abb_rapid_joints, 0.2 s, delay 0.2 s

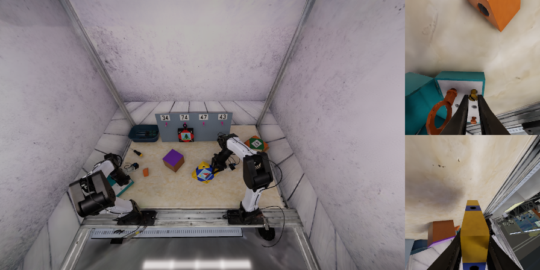R joints 18 103 77 -79 -36 102, 234 -130 132, -35 50 -79, -93 -12 34, 30. L joints 31 84 45 -48 -2 68, 199 432 47, 4 6 -100, -61 -79 -7, 14. Camera -142 -67 893, 66 0 -75, 0 -100 0
T_ROB_R: MoveAbsJ [17.9,102.8,77.0,-78.6,-35.9,101.7], vmax, fine, tool0;
T_ROB_R: g_MoveTo 30.0;
T_ROB_L: MoveAbsJ [30.9,83.9,45.3,-48.5,-2.3,68.0], vmax, fine, tool0;
T_ROB_L: g_MoveTo 13.9;

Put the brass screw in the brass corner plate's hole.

T_ROB_R: g_MoveTo 0.0;
T_ROB_L: MoveAbsJ [30.7,79.7,55.0,-64.0,-2.2,68.0], vmax, fine, tool0;
T_ROB_L: g_MoveTo 0.0;
